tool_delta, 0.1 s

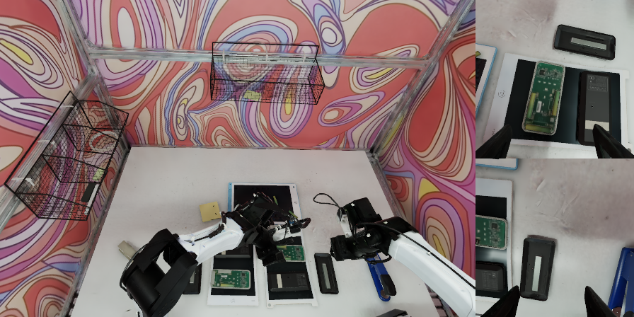R 349 790 322, -6 98 21, 99 3 11, 65. L 150 804 340, 62 79 4, 16 -8 -98, 79. Camera 894, 2 75 66, 100 -3 0

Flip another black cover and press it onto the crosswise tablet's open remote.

R453465533504494514509 L533493429498551496501
